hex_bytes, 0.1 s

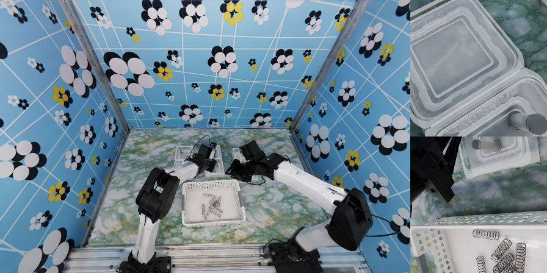R 123 709 392, -52 82 24, 81 56 -16, 30. L 36 821 532, 32 75 58, 88 0 -48, 11. Camera 878, 1 75 66, 100 -1 0

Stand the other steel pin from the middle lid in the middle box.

800800800800800800A9C806800804800800800FFF
